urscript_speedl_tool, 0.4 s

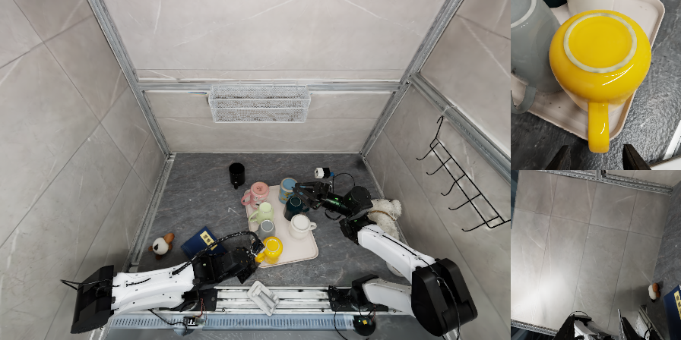R 150 587 406, -92 -11 37, -4 98 19, 35. L -3 812 234, 57 72 40, 57 0 -82, 42. Camera 891, 0 77 64, 100 0 0

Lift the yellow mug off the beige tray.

speedl(in_tool([0.000, 0.000, 0.000, 0.00, 0.00, 0.00]), a=5) # right
rq_move(162) # right
speedl(in_tool([0.000, 0.000, 0.028, 0.01, 0.00, 0.00]), a=5) # left
rq_move(139) # left
